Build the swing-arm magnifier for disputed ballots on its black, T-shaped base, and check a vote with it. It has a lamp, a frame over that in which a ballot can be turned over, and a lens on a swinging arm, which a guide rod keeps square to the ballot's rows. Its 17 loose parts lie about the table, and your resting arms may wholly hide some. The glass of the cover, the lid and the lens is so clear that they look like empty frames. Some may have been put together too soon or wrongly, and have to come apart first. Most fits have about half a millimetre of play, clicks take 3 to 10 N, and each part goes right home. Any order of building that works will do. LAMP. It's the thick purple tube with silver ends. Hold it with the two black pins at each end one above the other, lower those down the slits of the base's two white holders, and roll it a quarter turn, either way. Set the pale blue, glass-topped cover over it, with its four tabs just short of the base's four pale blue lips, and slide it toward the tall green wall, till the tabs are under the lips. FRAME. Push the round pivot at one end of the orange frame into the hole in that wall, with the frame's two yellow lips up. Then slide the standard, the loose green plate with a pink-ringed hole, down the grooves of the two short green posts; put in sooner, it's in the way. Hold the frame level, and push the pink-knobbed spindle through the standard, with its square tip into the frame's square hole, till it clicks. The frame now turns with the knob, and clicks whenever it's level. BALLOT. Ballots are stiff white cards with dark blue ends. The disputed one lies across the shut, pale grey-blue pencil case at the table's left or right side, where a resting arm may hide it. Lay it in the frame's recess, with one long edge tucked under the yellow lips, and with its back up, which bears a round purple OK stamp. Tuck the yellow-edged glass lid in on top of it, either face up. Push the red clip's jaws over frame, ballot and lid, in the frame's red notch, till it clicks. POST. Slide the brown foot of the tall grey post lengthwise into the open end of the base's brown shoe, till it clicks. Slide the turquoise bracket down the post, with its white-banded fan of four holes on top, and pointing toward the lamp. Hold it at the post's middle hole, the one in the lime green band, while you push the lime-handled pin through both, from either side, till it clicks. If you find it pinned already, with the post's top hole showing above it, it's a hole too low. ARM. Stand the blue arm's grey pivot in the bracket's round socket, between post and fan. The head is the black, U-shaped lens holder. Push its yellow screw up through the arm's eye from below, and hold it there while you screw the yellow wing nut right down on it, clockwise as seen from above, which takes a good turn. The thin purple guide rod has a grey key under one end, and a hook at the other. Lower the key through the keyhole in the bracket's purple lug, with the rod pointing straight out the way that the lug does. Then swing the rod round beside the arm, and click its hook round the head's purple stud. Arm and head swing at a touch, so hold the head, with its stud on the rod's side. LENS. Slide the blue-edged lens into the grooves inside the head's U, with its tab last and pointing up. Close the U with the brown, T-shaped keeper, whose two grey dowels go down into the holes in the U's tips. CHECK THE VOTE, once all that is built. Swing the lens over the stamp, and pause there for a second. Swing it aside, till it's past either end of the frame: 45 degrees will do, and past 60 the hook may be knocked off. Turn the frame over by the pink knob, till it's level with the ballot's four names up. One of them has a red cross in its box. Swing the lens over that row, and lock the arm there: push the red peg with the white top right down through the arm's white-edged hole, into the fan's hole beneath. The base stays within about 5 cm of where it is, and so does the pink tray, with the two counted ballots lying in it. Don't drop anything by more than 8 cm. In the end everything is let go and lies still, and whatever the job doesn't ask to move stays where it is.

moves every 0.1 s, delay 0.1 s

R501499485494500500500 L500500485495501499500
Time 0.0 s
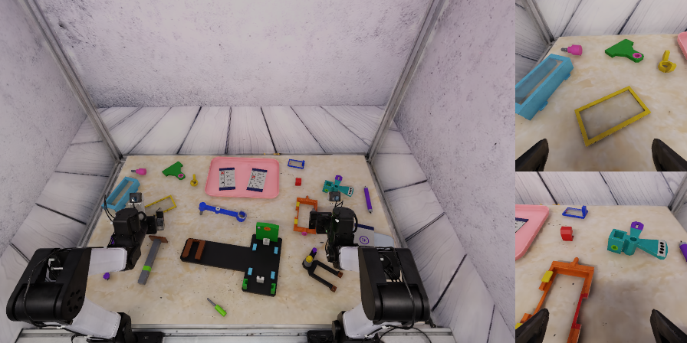C548 R562701383503546589600498498090 L401700382485544589599508512090

R502498470489499501500 L501500470489501498500
R503496457485499501500 L501499457485502498500
R503500464487499501500 L500501465487502498500
R503498458479498501500 L500499461480503497500
R503494452471498501500 L500495454472504496500
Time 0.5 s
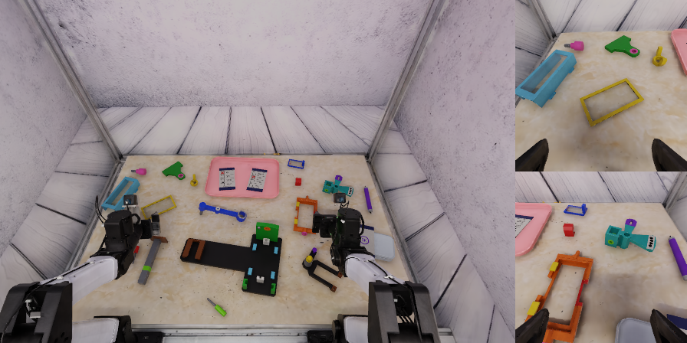C548 R564696374503552585600499497090 L401696373487550586599507511090

R504472450469497501500 L500474452469505495500
R505458452470497502500 L500460453469506495500
R504464447469497502500 L502466449467506494500
R503474440468497502500 L503477442465506494500
R502477438469497502500 L504482439465506494500
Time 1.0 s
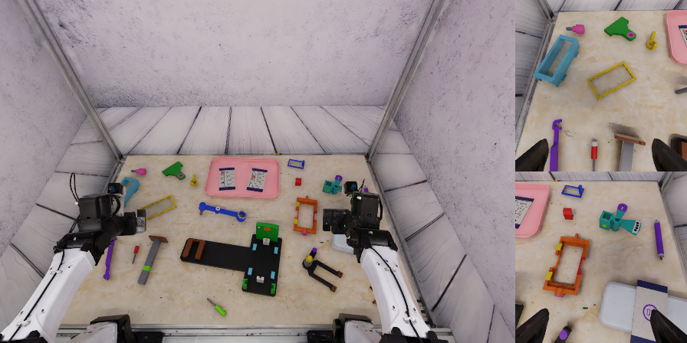C548 R567678363503572569600499498090 L399677362492570571600505507090

R502474439471498502500 L504479440468505495500
R500484453478498502500 L505491454475505496500
R497499467483498502500 L506503466482504496500
R496511477487498502500 L505511476487503497500
R496509485491498502500 L504508485492502498500
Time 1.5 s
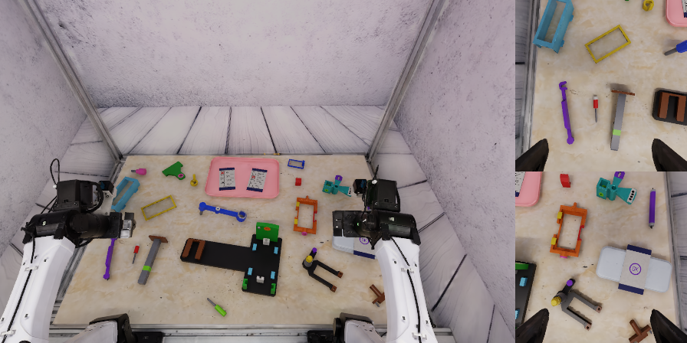C548 R569669349502586551600499498090 L399669348497586550600502502090

R497503491495498501500 L502503492496501498500
R498501494497498501500 L502501495497501499500
R499499496 L501500497
R499498499 L501498499
R500497500 L500497501
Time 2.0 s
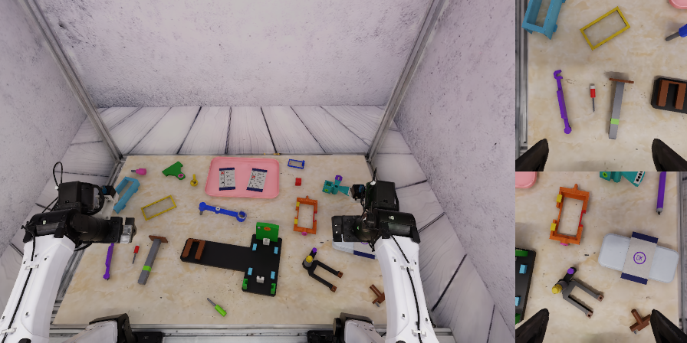C548 R568671346500589546600500500090 L400671345499589545600501501090

R500498501 L500497501
L500498501
hold
hold
R506501514503501500500
R511503527504501499500
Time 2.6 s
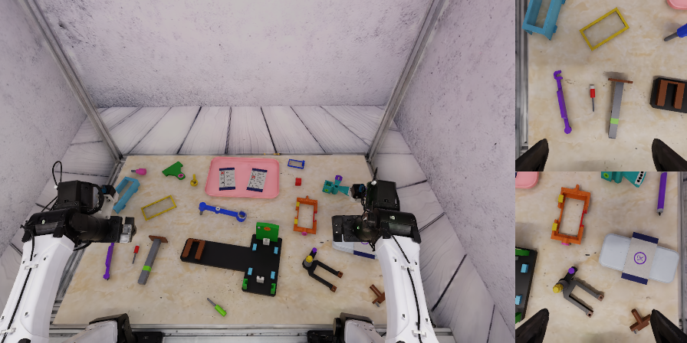C548 R568670346500589546600500500090 L400671345499589545600501501090

R517508538505501499460
R520510544506500499460
R520508541507500499468
R521508541508500498489
R522509541508500498494
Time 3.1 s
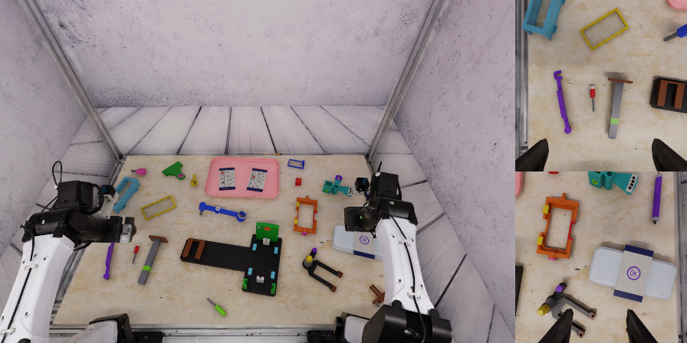C548 R575676357500589545600501498043 L400671345499589545600501501090

R525511542507500498500
R526514542506501498500
R527514541506501498500
R526514539506501498500
R527514538506501498500
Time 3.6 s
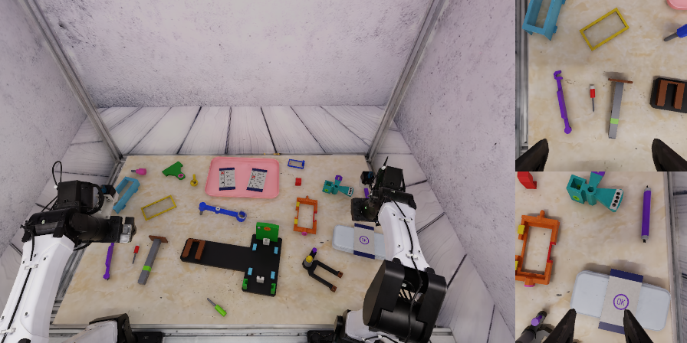C548 R584684370502588547600500495041 L400670345499589545600501501090

R527515538506501498500
R527516538505501498500
R527517538505501499500
R527517538504501499500
R526517537504501499500
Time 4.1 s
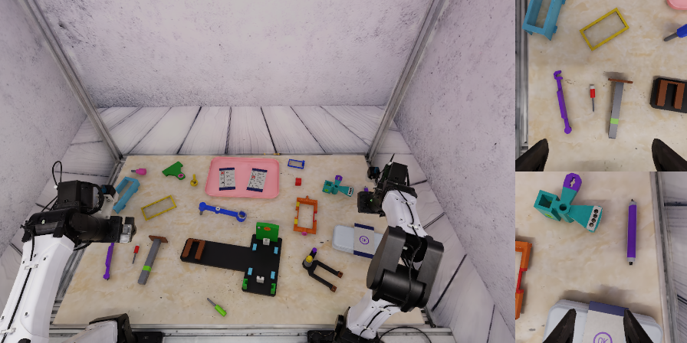C548 R595693383504588548600500493041 L400670345499589545600501501090

R525518536504501499500
R525520535504501499500
R524520534504502499500
R517514525503501499500
R514512521503501499500
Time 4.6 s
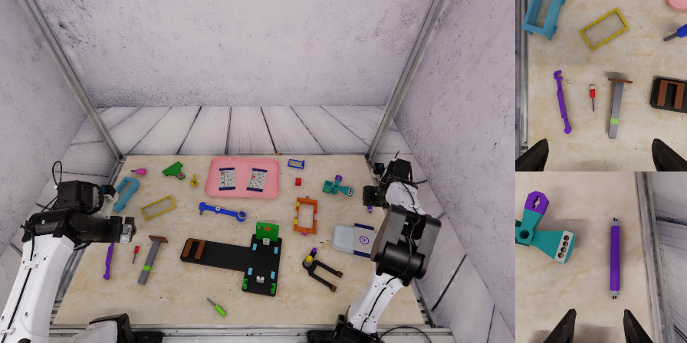C548 R605701395505587549600500490041 L400670345499589545600501501090

R512511519503501499500
R514513519503501499500
R513514516
R510513513
R506510512
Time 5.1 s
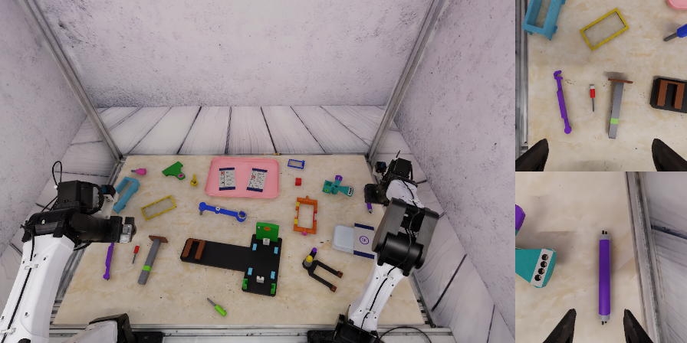C548 R609706401506586550599500489041 L400670345499589545600501501090

R502509510
R500510509
R499512509500500500500
R498513509
R498512508
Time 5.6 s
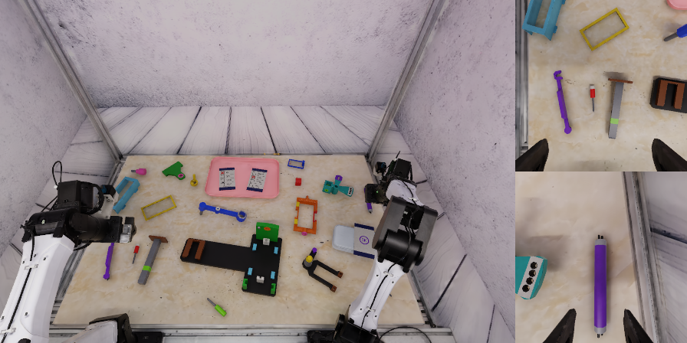C548 R611708403506586550599499489041 L400670345499589545600501501090

R498509506
R499506505
R499504505
R499505505
R498505505
R498505505
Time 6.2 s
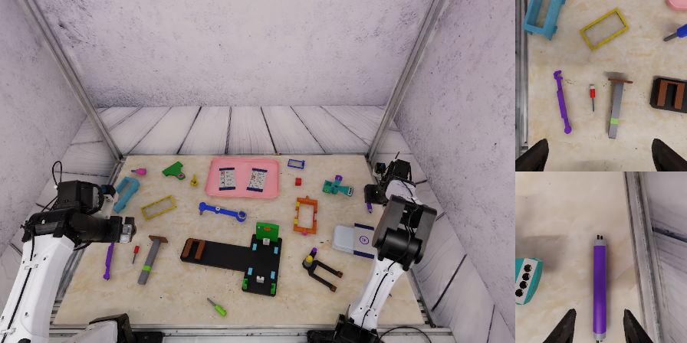C548 R611710403506586550599499489041 L400670345499589545600501501090

R498504504
R498502503
R498501502
hold
hold
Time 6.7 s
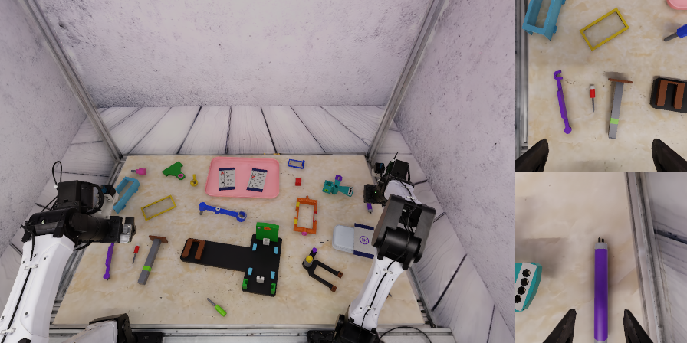C548 R610711404506586551599499489040 L400670345499589545600501501090

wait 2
R500507502
R500513505499499500500
R500512504
R500512504
R500507505
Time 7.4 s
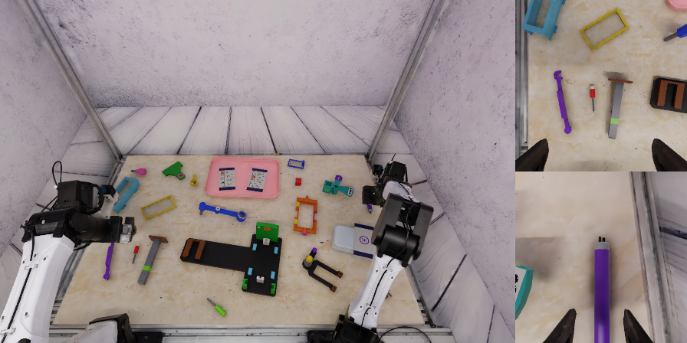C548 R610715405506587549599500488040 L400670345499589545600501501090

R501507506500499499500
R500506504
R500506504
R501505504
R501503505
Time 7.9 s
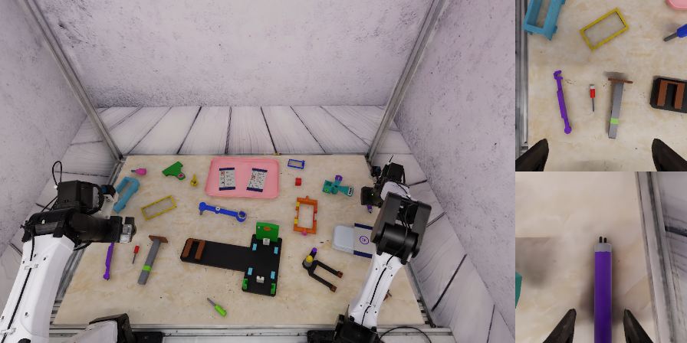C548 R610718406506587548599499489040 L400670345499589545600501501090

R502504505
R502505505
R502503504501500500500
R501501503
hold
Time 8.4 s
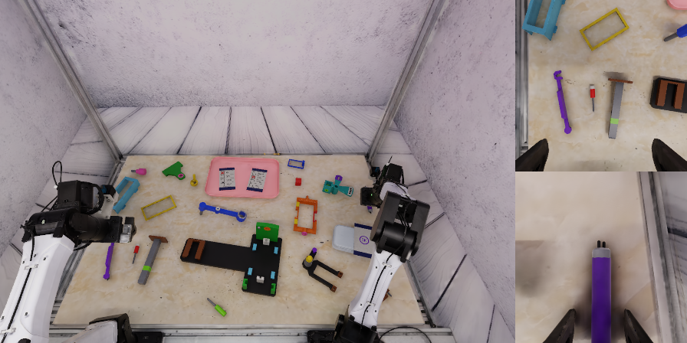C548 R611720408506587549599499489040 L400670345499589545600501501090

hold
hold
R500499501500500500460
R500499501500500500460
R500499500500500501482
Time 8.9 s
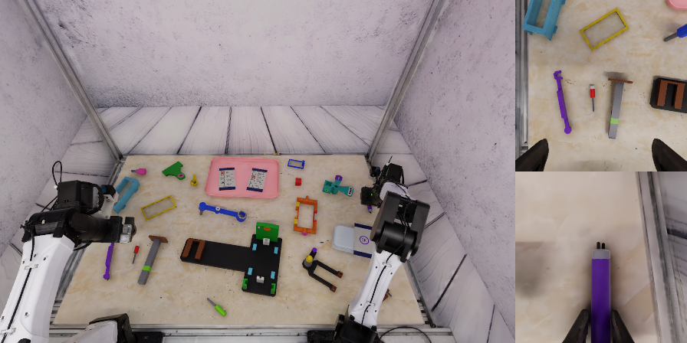C548 R611720408506587549599499489017 L400670345499589545600501501090

R500500499500500501485
R499501499500499501485
R499501499500499501485
hold
hold
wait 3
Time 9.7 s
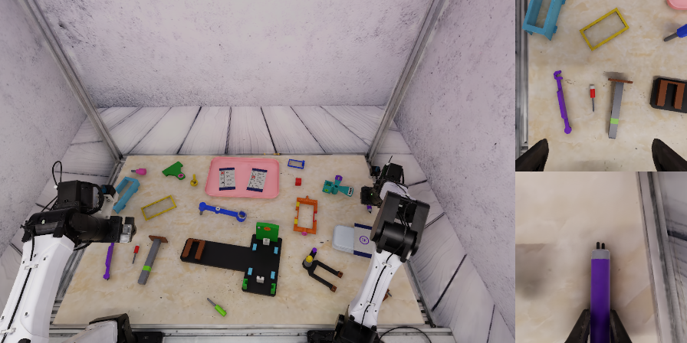C548 R611720408506587549599500489016 L400670345499589545600501501090

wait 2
R500493497499500500490
R499485495
R499478495498500500490
R500472496
R496462497
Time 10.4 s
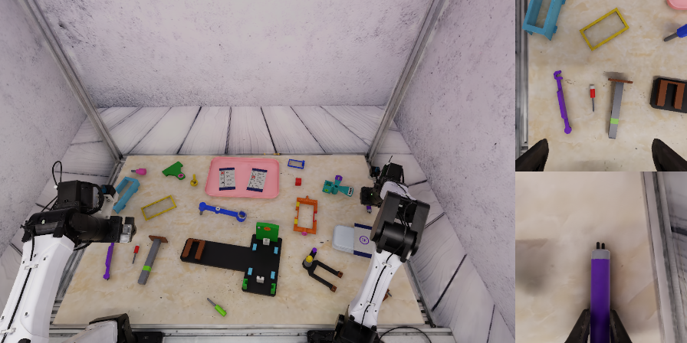C548 R610720407504588547599501489016 L400670345499589545600501501090

R493454498501501499490
R479446498502502499490
R466440500504503500490
R452437499505504500490
R446439496505504501490
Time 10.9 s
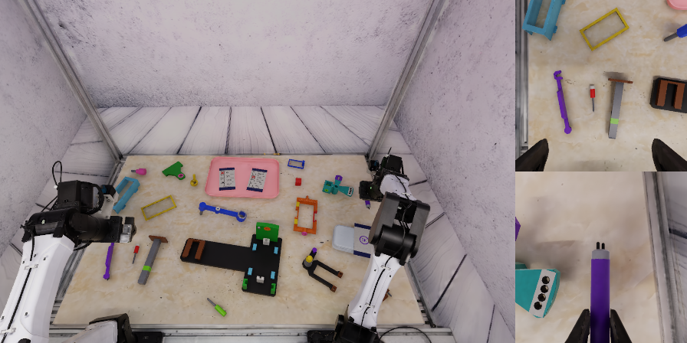C548 R604708407503588547599503489016 L400670345499589545600501501090

R446445488504505502490
R448451483503506503490
R454460481502507503490
R459466481502507502490
R463471482502507502490
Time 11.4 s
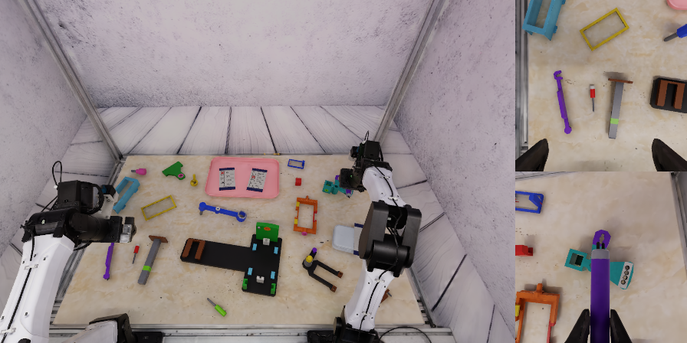C548 R581691406499586552599507490016 L400670345499589545600501501090

R465475480502507501490
R464475479503506501490
R465475478504506501490
R465475478505506502490
R465476479506506502490
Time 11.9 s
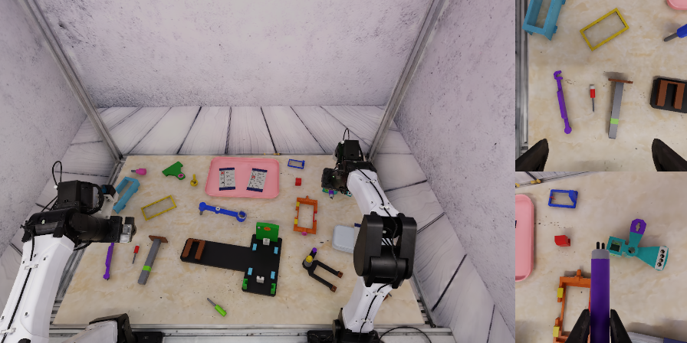C548 R564685400497585553599511488016 L400670345499589545600501501090

R466478479506506503490
R467480478507506503490
R468481477507506503490
R469481476508507503490
R470481476508507504490
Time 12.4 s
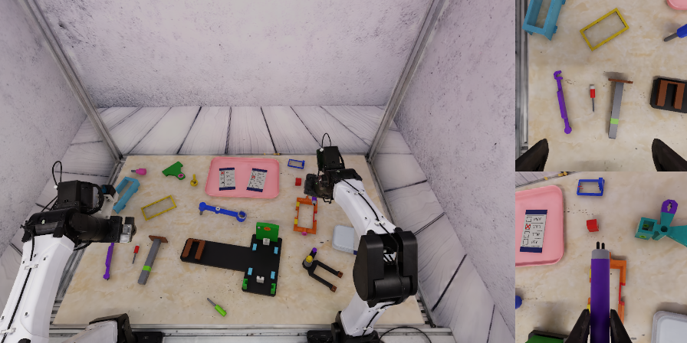C548 R548681390493584554598515488016 L400670345499589545600501501090

R471483475508507504490
R473484475508507505490
R474487473508507505490
R475488472509507506490
R476488471509507506490
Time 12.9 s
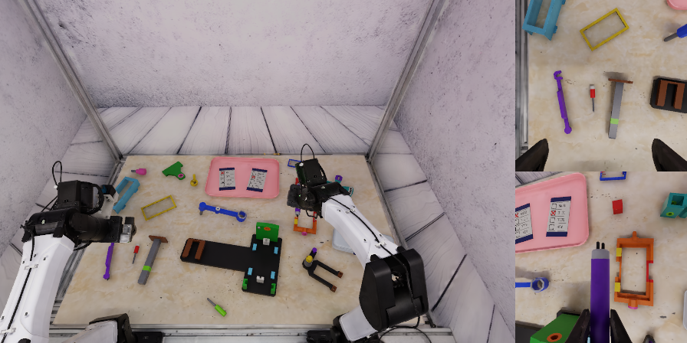C548 R533680379489582556597521488016 L400670345499589545600501501090

R478490470509507507490
R479490471509507508490
R480492470509508508490
R482494469509508510490
R483496469509508511490
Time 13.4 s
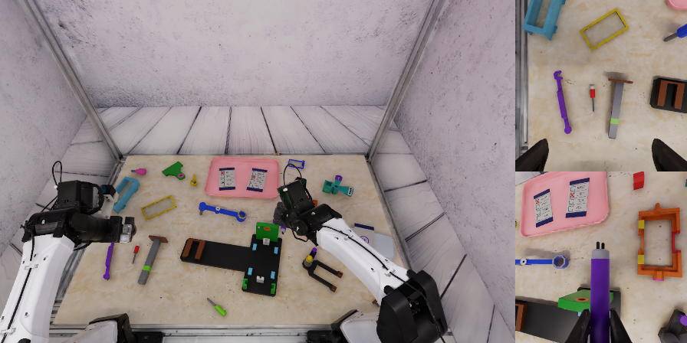C548 R521681364483579559595529488016 L400670345499589545600501501090

R485497469508508512490
R485498470508507514490
R486500470508507516490
R487502470507507517490
R486505472506507519490
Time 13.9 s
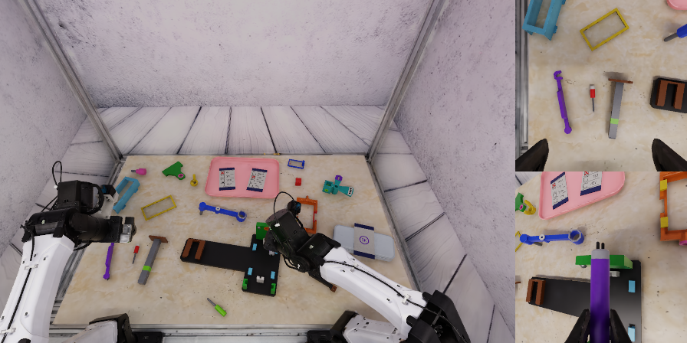C548 R513686348473575560590542489016 L400670345499589545600501501090

R483506474505506522490
R485506479504506522490
R484511497502502523490
R483513515502499524490
R484509519502498521490
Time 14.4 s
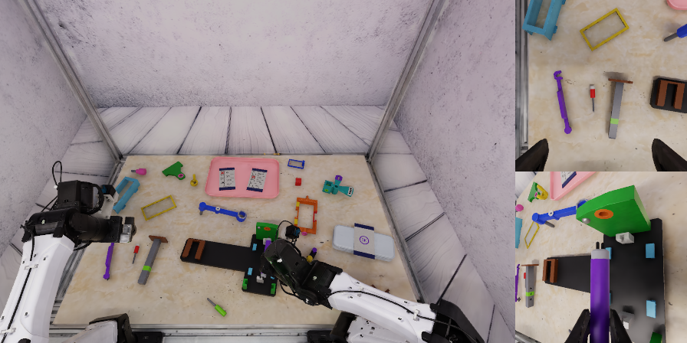C548 R507694337458570559580558488016 L400670345499589545600501501090

R487508518504498516490
R489502515507498513490
R494504514507499510490
R499505514506501507490
R499501513507501506490
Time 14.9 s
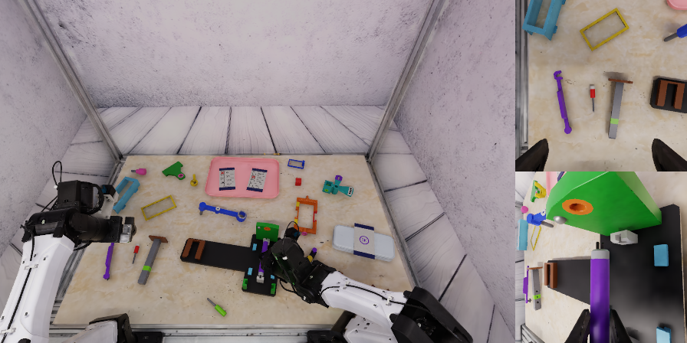C548 R505704341450566556572567486016 L400670345499589545600501501090

R499499511507501505490
R500498508507501504490
R500499507506501502490
R501500506505502502490
R501501506505502501490
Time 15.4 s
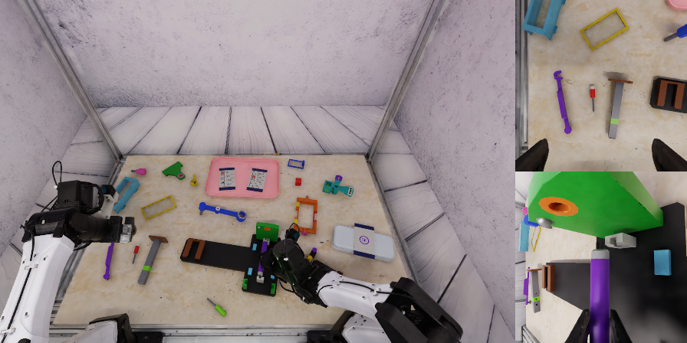C548 R504707342448564556571570487016 L400670345499589545600501501090

R502501505505502501490
R502498505505502501490
R502496505505502502490
R502494505505502501490
R503495504505502501490
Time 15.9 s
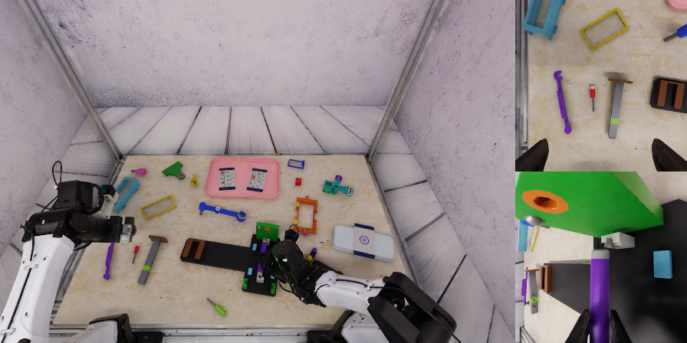C548 R504709343447564557570570487016 L400670345499589545600501501090

R503495504504502501490
R504495504504502501490
R503495504504502500490
R503495504504502500490
R502495503503502501490
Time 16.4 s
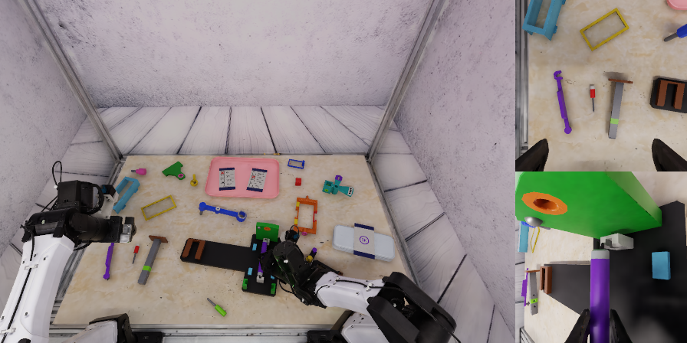C548 R505709343448563558570570488016 L400670345499589545600501501090

R501496502
R500498501
hold
hold
hold
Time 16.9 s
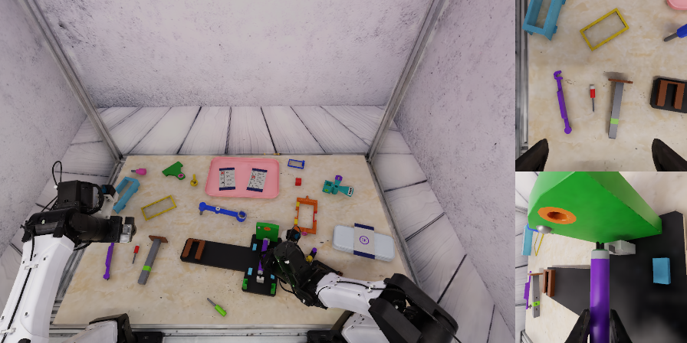C548 R505708344448561560569571489016 L400670345499589545600501501090

hold
R499502499500500499508
R499504499
R499506499
R500509499
R500509498
R499506498
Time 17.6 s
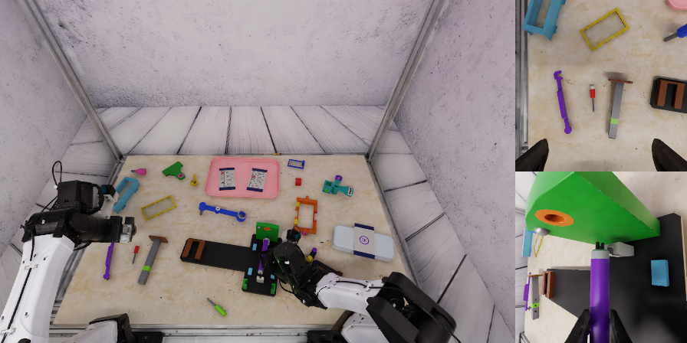C548 R505709344449560561570571488016 L400670345499589545600501501090

R499503499
R499503499
R499503499
R499504498
R499504498
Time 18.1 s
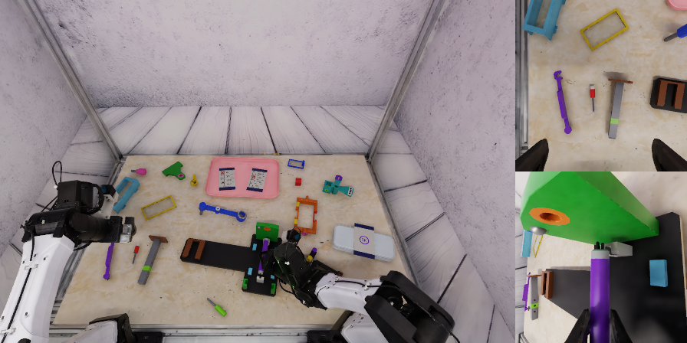C548 R505709344449560561570571488016 L400670345499589545600501501090

R499503498
hold
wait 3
R500501500
R500502500
R499503501
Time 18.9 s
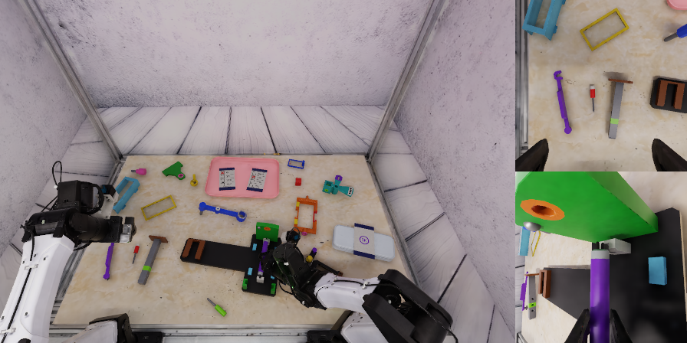C548 R505710344449561561570570488016 L400670345499589545600501501090

R499504500
R499504501
R500504500
R500503500
R500503500
